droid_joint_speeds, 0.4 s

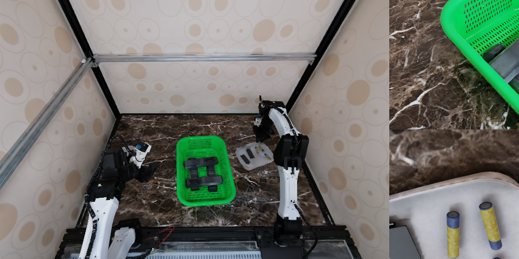R joints -2 142 136 -87 0 -5, 467 -318 81, -5 0 -100, 5 -100 -1, 22. L joints 6 45 44 -41 31 26, 247 244 225, 69 -45 -57, -55 -83 -1, 74. Camera -129 65 881, 65 -1 -76, -1 -100 1

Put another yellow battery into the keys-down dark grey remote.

[-0.01, 0.02, -0.30, 0.28, 0.01, -0.01, 0.77, 0.00, 0.00, 0.00, 0.00, 0.00, 0.00, 0.20]
